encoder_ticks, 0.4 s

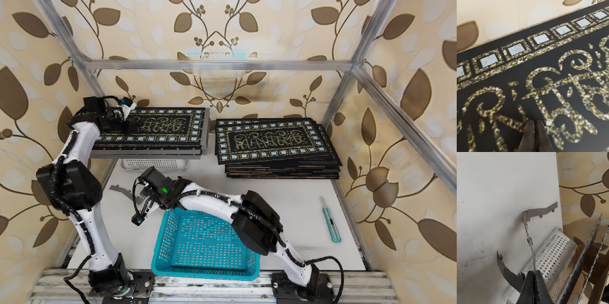R joints 63 131 110 -22 -1 -91, 274 249 138, 31 67 -67, 28 61 74, 1. L joints 15 127 123 -45 32 30, 574 359 223, 68 -38 -63, -49 -87 0, 0. Camera -56 -58 798, 64 1 -77, 1 -100 -1
2766,3534,3297,1803,2037,1008,1,2215,3490,3446,1541,2413,2388,0

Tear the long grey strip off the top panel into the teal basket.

2769,3529,3302,1806,2035,1007,0,2216,3494,3437,1540,2399,2386,0
